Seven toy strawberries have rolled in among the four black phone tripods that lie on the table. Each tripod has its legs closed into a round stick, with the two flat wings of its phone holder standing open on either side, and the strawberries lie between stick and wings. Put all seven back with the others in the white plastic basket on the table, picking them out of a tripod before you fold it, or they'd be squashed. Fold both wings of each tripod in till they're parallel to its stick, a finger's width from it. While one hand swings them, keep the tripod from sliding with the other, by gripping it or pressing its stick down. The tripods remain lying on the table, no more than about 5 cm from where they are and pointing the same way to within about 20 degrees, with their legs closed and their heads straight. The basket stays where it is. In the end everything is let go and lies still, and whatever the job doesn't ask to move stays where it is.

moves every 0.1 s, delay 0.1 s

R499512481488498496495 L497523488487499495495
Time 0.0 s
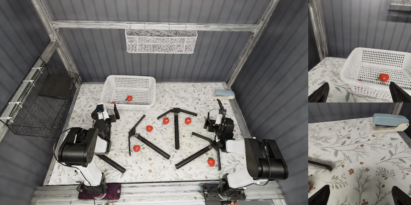C552 R599714379511550586599502486093 L436688388486494599599495513092

R497524461476496491495 L495545476475498490495
R494522440467492486490 L492556457465495485490
R491519425462489483490 L490559447461493483490
R490514415458486482490 L487554440461491483490
R491511410456484481490 L486554437460490484490
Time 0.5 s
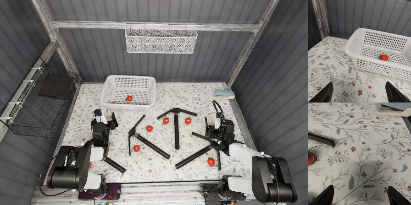C552 R596715364511568572599489495078 L435697376485522596597487518078

R491503408455481482490 L488551434460489484490
R491498405455479482490 L489548430459489484490
R491495406457478484490 L490539426459487484490
R491493408458478486493 L490528424460486485493
R493493419464480490500 L490517420460483485500
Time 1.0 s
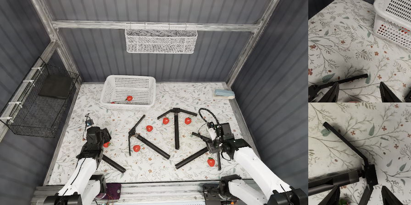C552 R589711335511592539593477529060 L429707354478559577590482539060

R494491431469482492500 L489513413458481486500
R495492450478486495500 L488508413459480487500
R494492465485489497500 L488504414461479489500
R498493478490493498500 L489502425466481492500
R500494486493496499500 L491500435471483494500
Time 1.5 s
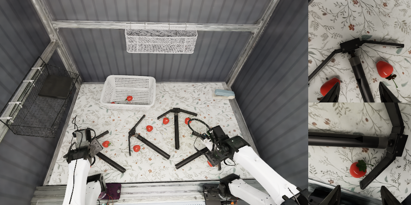C552 R585709318512598514583482553059 L422707328474588540575492566059

R502495491496498499500 L492498452479486497500
R502495493497499499500 L492497466485489499500
R502495493497499499500 L495496479491493500500
R501495494497499499500 L496494487495496501500
R501496495 L497494492496497501500
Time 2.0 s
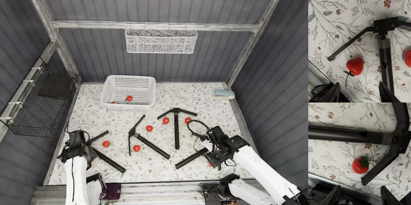C552 R585708316513599511582483555059 L419708315473595517564504576059

R500498496 L497493494497498501500
R500500497 L497494495498498501500
L497494495498498502500
L498495496
L498497497
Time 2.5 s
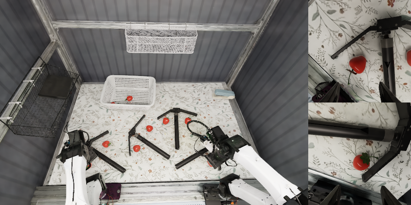C552 R586707315513599510582484556059 L418707314473595516563506577059

L499498498
hold
hold
hold
hold
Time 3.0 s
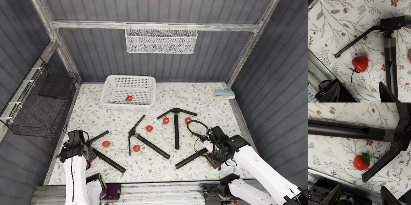C552 R586707315513599510581484556059 L418707313472595514563507578059

R499510506503500501500 L498509506503500500500
R497520511505499502500 L496519511505500501500
R498530510504499502500 L496529510505501501500
R501534506 L497536507
R501532505 L497534505502501500500
R502529504501501500500 L497530506
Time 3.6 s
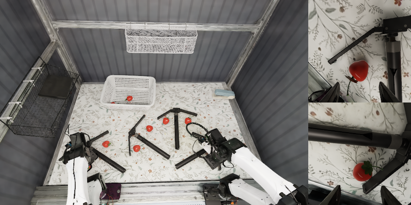C552 R585716316512599512581483557059 L417715315470594516562506578059

R502525503 L498526505501501499500
R502522502500501500500 L498523503
R503518500499501500500 L500520501500501499500
R504515497 L502518498499502498500
R504511497 L503513498499502498500
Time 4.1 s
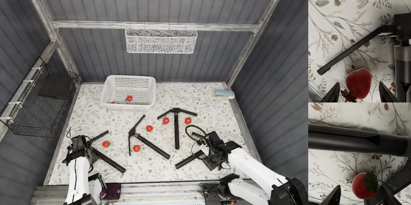C552 R585723317512599512581484557059 L416721315470594515561506579059

R504508496 L503510498
R503506497 L503509498
R503506497 L504509497
R503506496 L504509497
R503506496 L504507498
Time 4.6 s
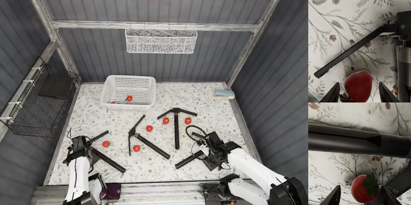C552 R586724317512599512581484557059 L416723315470594515561507579059

R502505496 L502504500
R501502499 L501502501
hold
hold
hold
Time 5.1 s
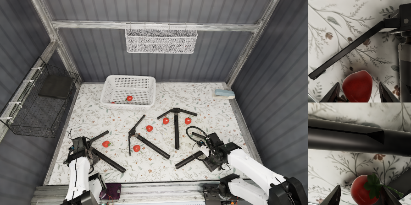C552 R586725316512599511581484556059 L417724315472595515562506578059

hold
R500500499499500499495 L500500499499500500495
R500500499499501499495 L500499499499500500495
R500500499499501499490 L500500499500500500490
R501500499499501499490 L500499500500500500490
R501500500500501500490 L500499499500500500490
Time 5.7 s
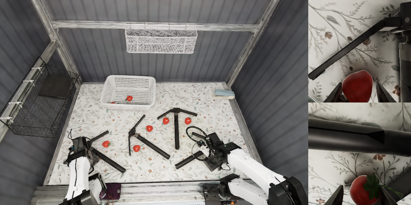C552 R586725316512599511581484556049 L417725315472595515563506578048

R500500500500501500490 L500500499499500500490
R500499500500501500490 L500500499500500500490
R500499500500500500490 L500500499499500500490
R502486493497503499490 L505487492497500499490
R504473486495505498490 L511474485495501497490
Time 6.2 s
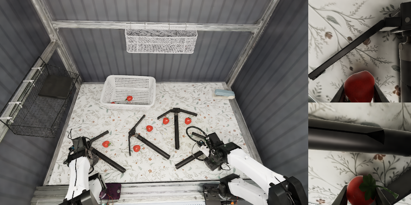C552 R586725315512599510581484556037 L417725314472595514563506578037

R490458499498508499495 L512454505499503498495
R475450513502510500495 L511440527505506499495
R456460527502510500495 L514442553508510500495
R446473534502512500505 L517452565508511499505
R442485536501512499500 L520462571507512499500
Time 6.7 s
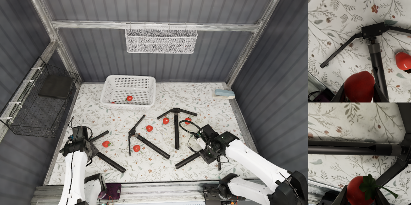C552 R576710320512599509584485551036 L421706324475594521571503571037

R441489538501512499500 L519464575508512499500
R441491540502511499500 L518465579510513500500
R442493539502511499500 L519464581511513500500
R443495537501510498500 L520466582511514501500
R444496535500509497500 L521467581510515501500
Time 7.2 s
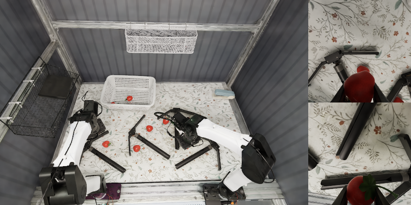C552 R550707336514599506589485543036 L428694352480594529583500556037

R446496535500508497500 L521468581511516501500
R448497533500508497500 L522469582511517502500
R455504530501506498500 L523472583511517502500
R460511527502505499500 L524475585511517503500
R476523518502503499500 L524481586512517503500
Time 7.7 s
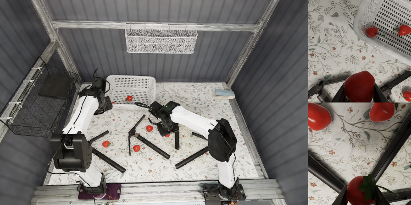C552 R525708352513599507593485534036 L436685383485590541592497539037

R485531513502501499500 L525486586512518503500
R495533507 L525496587513518504500
R499535506 L526503588514518504500
R502532503501500498500 L526516583514517504500
R502529504 L526524580514516504500
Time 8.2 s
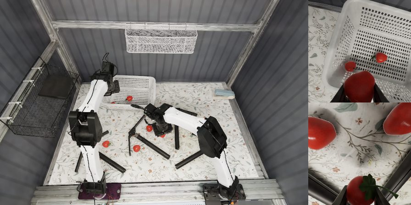C552 R521718355513599506593485533036 L443685415491584554598498520037

R502522504501500498500 L523526571513513504500
R503518502 L521524565513511503500
R503513502 L518524553512508502500
R503510502 L515526544512506500500
R503508503 L512530533509504500500
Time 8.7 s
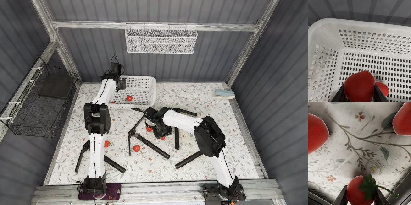C552 R521723354514599506593485533036 L447701437494579561600502508037

R502507503 L511532528508503499500
R503507502 L509533522506502499500
R503507502 L509534518505502499500
R503506501 L508531514503502499500
R503505501 L508528513503502499500
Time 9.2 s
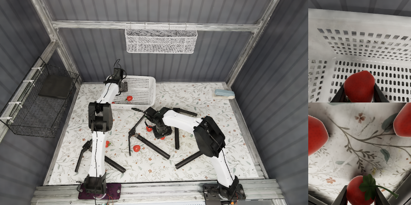C552 R521725355514599507593484533036 L448716443495577563600502506037

R502502500 L507522511503502499500
L507517510503502499500
L507511508503502499500
L507508507503502499500
L507507506
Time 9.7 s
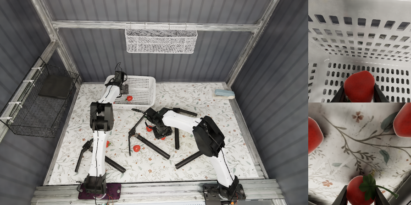C552 R522725355515599507593483533036 L449720444495578563600501506037

L507507506
L507506506
L506506506
L505506505
L505504503
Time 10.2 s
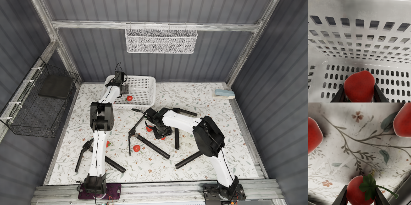C552 R522725355516599507593483533036 L449721445496577564600501505037

L504502502
L503500501
hold
hold
hold
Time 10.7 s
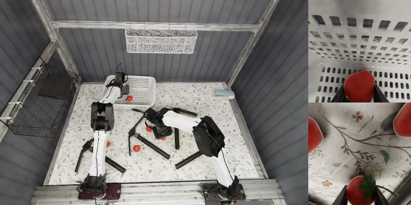C552 R522725355516599507593483533036 L450722446497576565600500504037

hold
R500499500499500500522 L500499500500499500522
R500499500499500500522 L500499500500499500522
R502486497499504499514 L499489492498497499513
R503473493498509498500 L499479485496496498500
R513458495501519500500 L500458475495493497500
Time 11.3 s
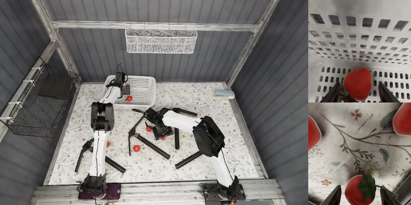C552 R523724354517598505593482531058 L450723445497577563600500505058

R523448498505528503500 L500435468495492495500
R544453496507535505500 L499410464498489494500
R561460497509540506500 L498396462500487493500
R574474495509541505500 L495406451498484491500
R573484496509541505500 L492422440495481490500
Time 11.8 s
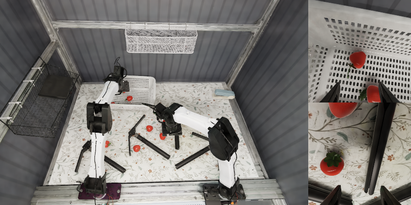C552 R540712349517598503598483492058 L451700434496581559599493515058

R571490497510539504500 L489445427491479490500
R569491498510538504500 L487462418488477490500
R569492499511537504500 L485479414486476491500
R570493498511536503500 L484486414486474491500
R569494498511534503500 L483494415487473492500
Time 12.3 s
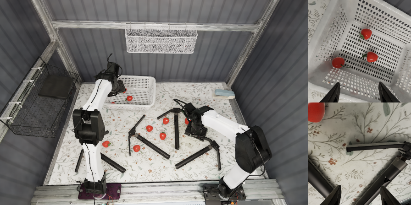C552 R569712343516599500582486445058 L448687407494589546591486539058

R568495498511533502500 L482499416488473493500
R559495499510529502500 L483505418489473495500
R552495499509525501500 L483509420490473496500
R538495500507519500500 L481515423491472497500
R530495500506515500500 L481520424491472498500
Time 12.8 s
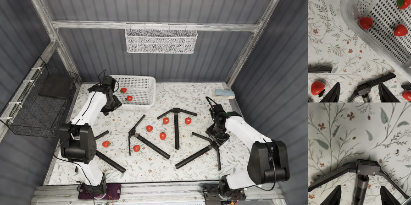C552 R590712340515599500557491418058 L446691380491595530577487563058

R516495502506509500500 L480523427491472499500
R508494503505505500500 L480524430492473500500
R503494504505502500500 L482521439494476501500
R502493504505502500500 L484518446495479502500
R502494504505502500500 L486512459496484502500
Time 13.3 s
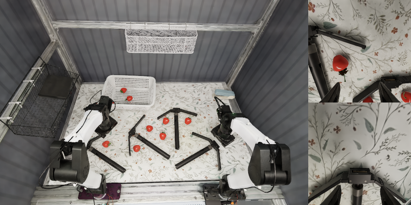C552 R595713339515599499549492413058 L441704353488598513556496582058

R501494504504502500500 L487509466497488503500
R501495503503501500500 L489503478498492503500
R501497502 L491499485499494503500
R501498502 L491496490500495503500
R500498502 L491495491500496503500
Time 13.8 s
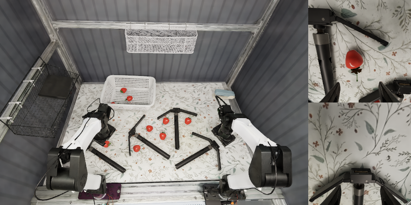C552 R596711340515599502548495413058 L440708346487599509549498587058

L491495490499496503500
L491496489499496503500
L493497490499497503500
L495499490498498502500
L497500493
